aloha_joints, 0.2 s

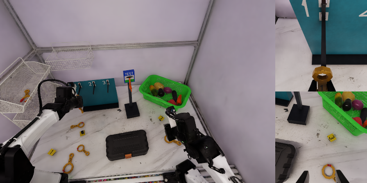R joints 19 32 46 -53 7 0, 201 -245 225, 75 16 -64, 27 -96 8, 37. L joints -8 83 66 -23 -9 -7, 425 271 210, 77 5 -64, 6 -100 -1, 10. Camera -126 -65 822, 69 -5 -72, -8 -100 -1
[-0.141, 1.441, 1.156, -0.407, -0.163, -0.122, 0.11, 0.339, 0.562, 0.810, -0.925, 0.116, -0.009, 0.40]

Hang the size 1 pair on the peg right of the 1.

[-0.142, 1.424, 1.027, -0.208, -0.165, -0.107, 0.00, 0.339, 0.562, 0.810, -0.925, 0.116, -0.009, 0.40]
